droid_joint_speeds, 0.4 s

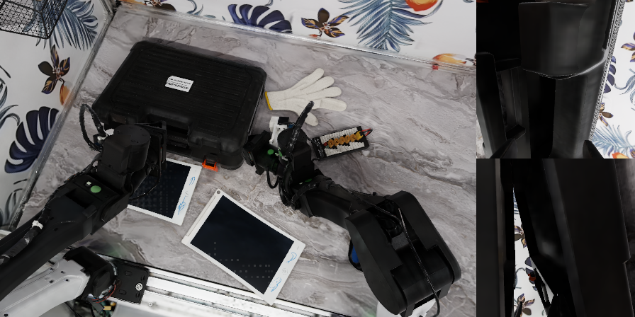R joints 38 124 60 40 -26 84, 378 81 53, 38 85 -36, -23 -29 -93, 0. L joints -18 64 30 -4 -14 -102, 325 244 118, 79 0 -61, 61 1 79, 52. Camera 93 9 752, 32 8 -94, 23 -97 0

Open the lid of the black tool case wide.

[0.00, -0.01, 0.00, 0.03, 0.00, 0.00, 1.00, -0.32, 0.04, -0.64, 1.01, -0.13, 0.01, 0.44]
